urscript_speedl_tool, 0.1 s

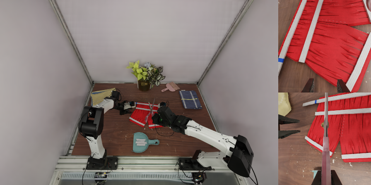R 105 728 355, -41 75 52, 87 48 -1, 9. L -68 821 468, 71 70 10, 5 10 -99, 29. Camera 895, 0 78 63, 100 0 0

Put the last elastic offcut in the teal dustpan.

speedl(in_tool([0.000, 0.000, 0.000, 0.00, 0.00, 0.00]), a=5) # right
rq_move(255) # right
speedl(in_tool([-0.035, -0.142, -0.016, 0.07, 0.13, 0.04]), a=5) # left
rq_move(163) # left
